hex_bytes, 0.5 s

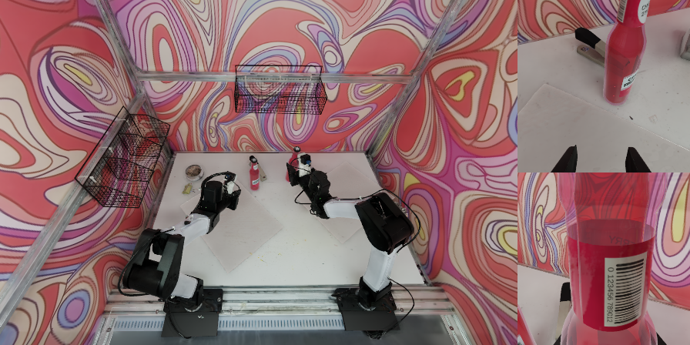R 154 687 616, -39 3 92, 92 1 39, 48. L -97 754 518, 37 49 79, 91 0 -42, 36. Camera 883, 1 77 64, 100 -1 0

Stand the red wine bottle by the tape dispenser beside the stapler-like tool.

5886219B58D67FC7E5AED8008008008008008009CE
